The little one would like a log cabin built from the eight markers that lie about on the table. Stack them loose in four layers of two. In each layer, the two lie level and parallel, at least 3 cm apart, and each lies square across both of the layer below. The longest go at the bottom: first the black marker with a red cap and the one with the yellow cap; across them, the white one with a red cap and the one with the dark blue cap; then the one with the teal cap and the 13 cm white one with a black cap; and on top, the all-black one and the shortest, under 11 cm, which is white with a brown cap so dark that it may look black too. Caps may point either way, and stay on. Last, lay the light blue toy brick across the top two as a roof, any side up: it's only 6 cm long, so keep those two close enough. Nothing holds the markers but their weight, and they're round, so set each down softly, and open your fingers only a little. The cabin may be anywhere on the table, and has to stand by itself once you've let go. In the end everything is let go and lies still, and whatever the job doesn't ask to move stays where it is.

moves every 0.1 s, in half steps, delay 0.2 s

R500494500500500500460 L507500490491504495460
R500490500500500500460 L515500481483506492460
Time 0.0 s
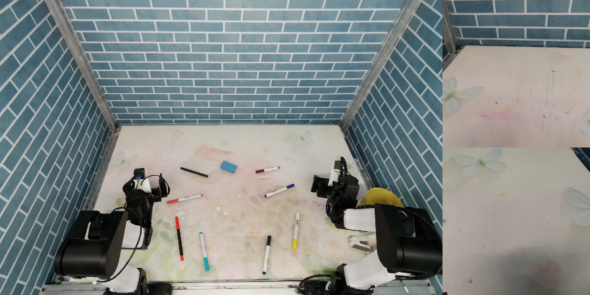C551 R604700376516547587598499482090 L433689370485521597599503515090

R500474500500500500469 L530498462467510483469
R500456500500500500488 L543504448451514476489
R488438492495498506494 L553520434433516473494
R478432482486496512500 L555544423417516472500
R456450453464494524500 L556566410406512475500
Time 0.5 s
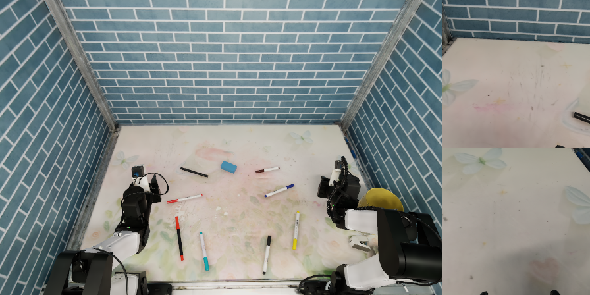C551 R604697375516548586598499482040 L437683365491530595599497510040

R434478427442492533500 L554574400402510477500
R414510404422492537500 L553562393406504481500
R410534386411494537500 L549546392410500485500
R413548373405500532500 L547536394412496489500
R417546366405504526500 L541530394413492493500
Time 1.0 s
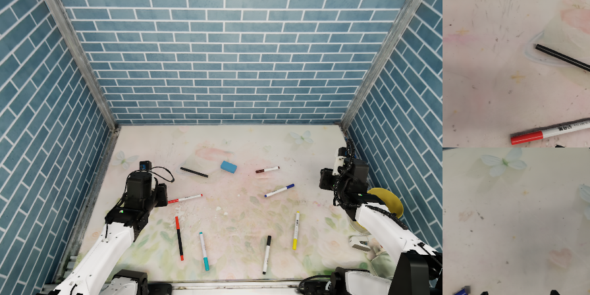C551 R597683371507559580599508485040 L447685356504566575599487506040

R422538367407508517500 L537524393416488499500
R424530367407512512500 L536518391418486503500
R433522369411516502500 L533512394421484508500
R440514373415518495500 L530508397424482514500
R458508390432516491500 L518504410440484515500
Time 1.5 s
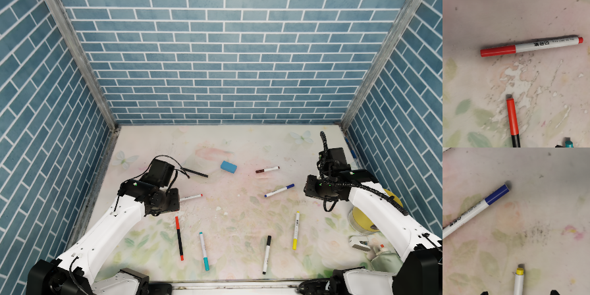C551 R579687354494591541597515481040 L459688341508593535598487512040

R474504408444516489500 L507500425451484514500
R493498434464514491500 L494496445468486511500
R501494455477510492500 L490494464479490508500
R505492469486506495500 L491494472487494505500
R503492479490502496500 L492494479490496505500
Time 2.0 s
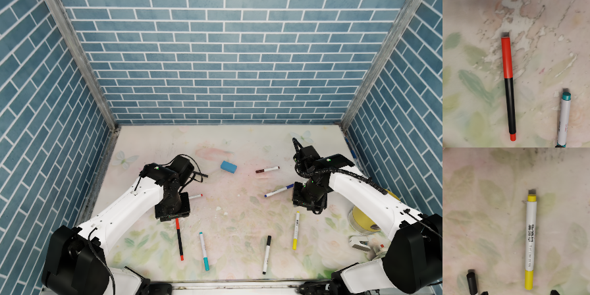C551 R568689340498600505596504471040 L465689330501600503598498521040

R502492483491502497500 L494494483493498504500
R502492483491500497500 L495494485494498503500
R502494486494500497500 L495494487494498503500
R501498487 L496496493
R501500493 L497498497
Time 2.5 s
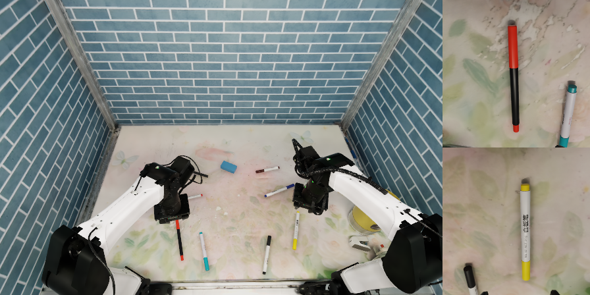C551 R568689338499600501595502469040 L464689328500600500597500522040

hold
hold
hold
hold
R492516523512500505500
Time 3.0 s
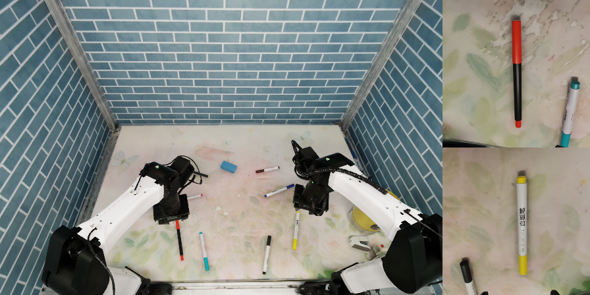C551 R569688336500600499595500469040 L464688327499600498597501523040

R483532542522498509500
R487570529520498508500
R492598509514498505500
R500608489506496503500
R499604483504496501500
R498584493504496501500
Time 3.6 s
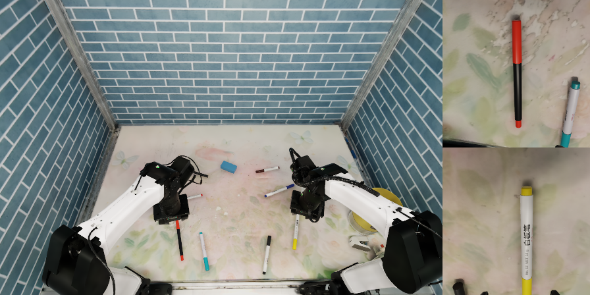C551 R569700336499600501595502470040 L464688327499600498597502523040

R497570497503498503500
R497550506
R497538506506498503500
R499530501501498501500
R501526499
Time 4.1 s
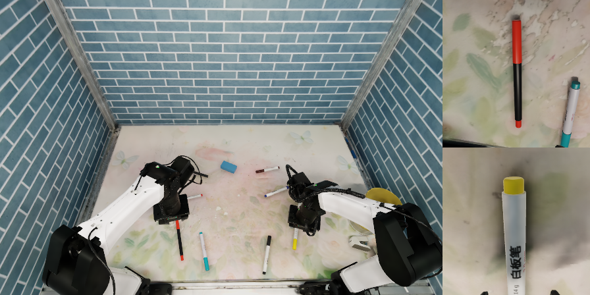C551 R570715331500600499596500471040 L464688327499600498597502523040

R500520497
R501514496
R501510499
R500510497
R501510496
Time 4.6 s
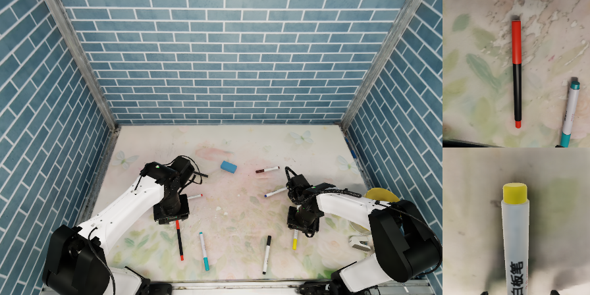C551 R569717332500600500596500471040 L464688327499600498597501523040

R501510496
R501508496
R500504500
hold
hold
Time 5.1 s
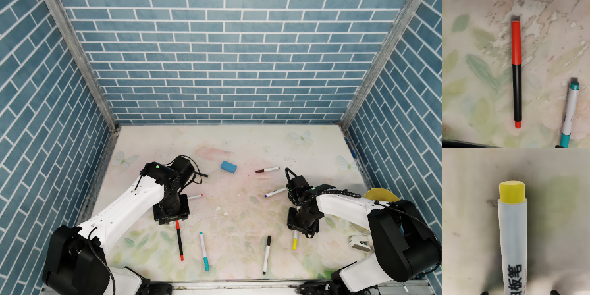C551 R570718331500600500596500471040 L464688327499600498597501523040

hold
hold
hold
R501500499499500499468
R501500499499502499468
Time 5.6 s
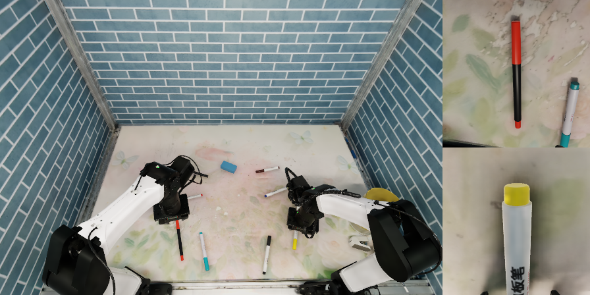C551 R569718331499600500596501471040 L464688327499600498597501523040

R501500499499502499484
hold
hold
hold
R501492499500500500504
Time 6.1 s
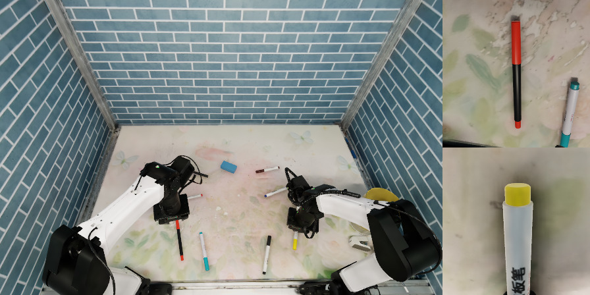C551 R569718331499600500596501471011 L464688327499600498597501523040

R501486499
R501468499
R500452500
R481428518501486501500
R463414528504472501500
R430414549503440500500
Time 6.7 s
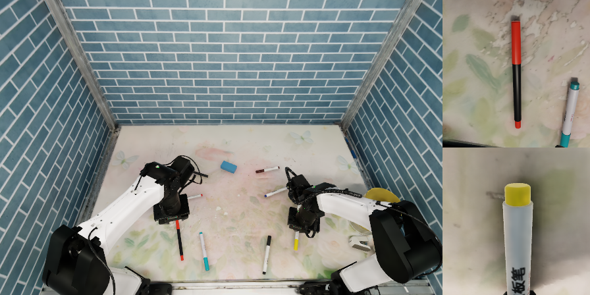C551 R569715331500600498596500472011 L464688327499600498597501523040

R406424554499416499500
R393444562496400496500
R393456562497392494500
R393470562497388494500
R392480563498386496500
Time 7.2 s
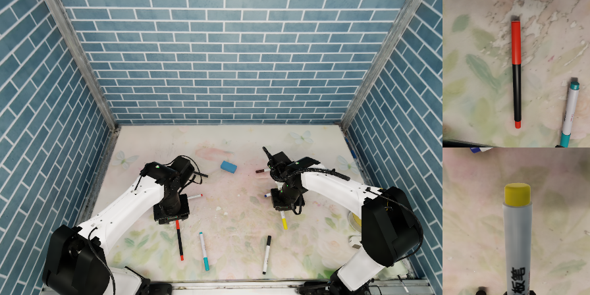C551 R552701345498600501599502512011 L464688327499600498597501523039

R396492565500388494500
R400500560500390494500
R424512544500408494500
R446522529498426496500
R476524508498452496500
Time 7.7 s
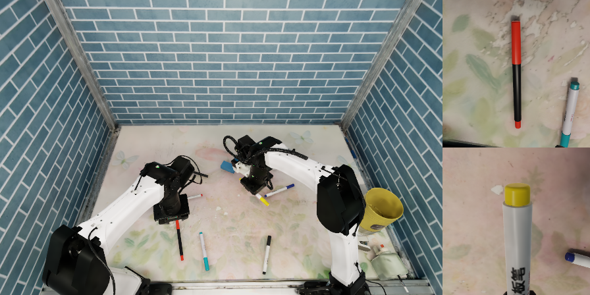C551 R528700361498600501571501570011 L464688327499600498597501523039

R490518502500470497500
R494506497501484499500
R493500499501490501500
R493500499501492501500
R493500499501494501500
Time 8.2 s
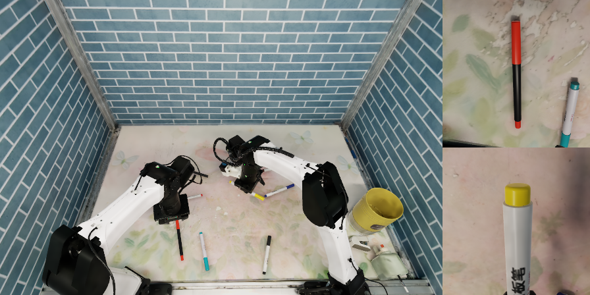C551 R524704363500600499553501585011 L464688327499600498597501523039

R493500499
R493500499
R493500499
R496500499
hold
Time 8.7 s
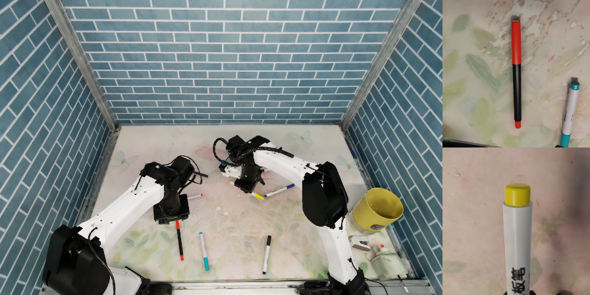C551 R524704363500600499551501586011 L464688327499600498597501523039

hold
hold
hold
R493510507504500504500 L512516519511500494500
R486522515509500505500 L525532540521500489500
R486538509507500504500 L524566530521500489500
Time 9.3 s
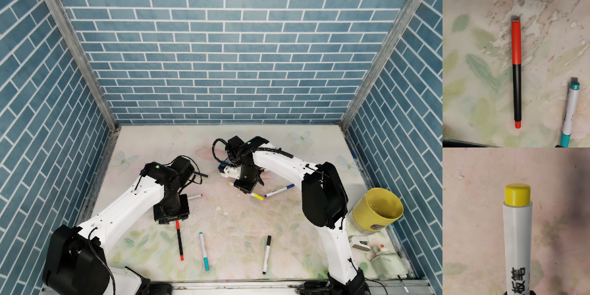C551 R524705363500600499550501586011 L464688327499600498597501523039

R486544506504500504500 L520586519517498491500
R489546500501500501500 L513598501507498496500
R493548499 L508594494503496497500
R496542499499502499500 L508576500503496497500
R497534497 L507560501504496498500
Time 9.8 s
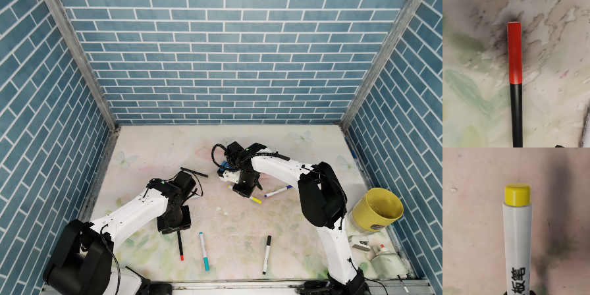C551 R523712363499600501549500587011 L464705325500600499597501522039

R496524502 L510538510506498497500
R499518499 L509528511
R500516500 L506520508504498498500
R501514499497502497500 L503516503500498500500
R500512500 L503510503
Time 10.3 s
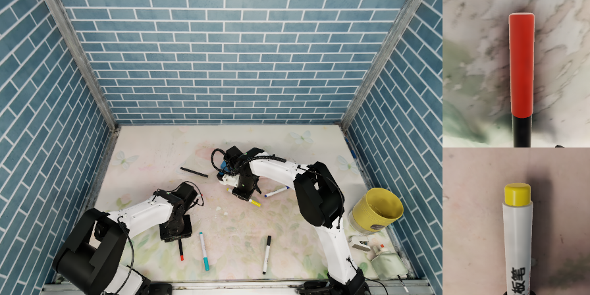C551 R522717362499600501549500587011 L464717323499600498597501523039

R500510500 L503506503
R499504501 L503502503
hold
hold
hold
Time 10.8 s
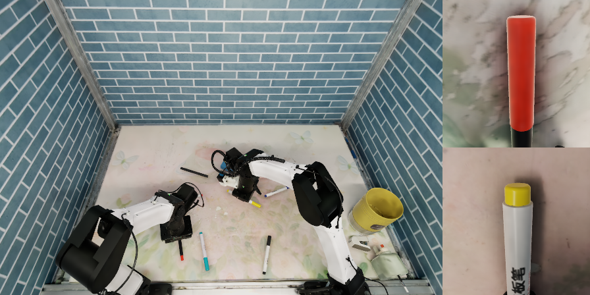C551 R523718362500600500549500587011 L464718323499600498597502523039

hold
hold
hold
hold
hold
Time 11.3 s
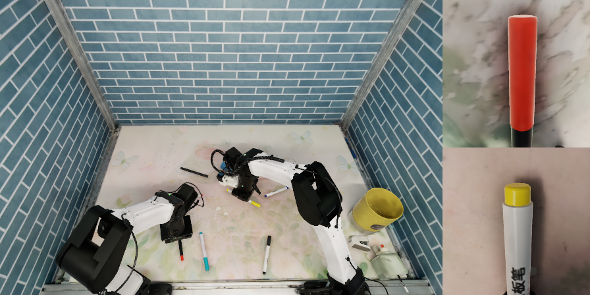C551 R522718362500600500549500587011 L464718323499600498597502524039

hold
R500500500500500500514 L500500500500500500467
R500500500501500501514 L500500500500500500467
R500500500501500501510 L499500499500500500485
hold
